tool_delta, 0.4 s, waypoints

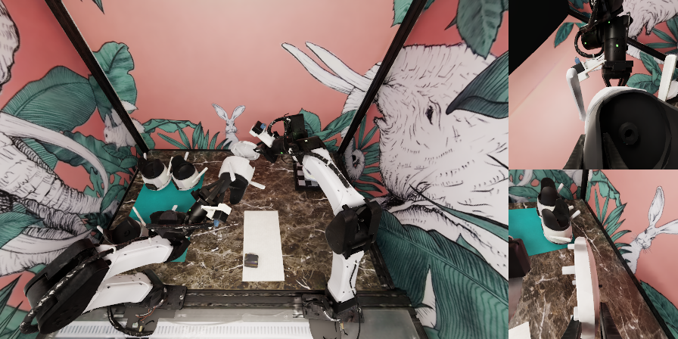R 17 507 526, -74 51 45, 40 -20 89, 16. L -100 504 355, 62 -37 69, 54 84 -4, 17. Camera 795, 1 77 64, 100 -1 0

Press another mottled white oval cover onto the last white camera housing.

R515473486503504499484 L500500500500500500484
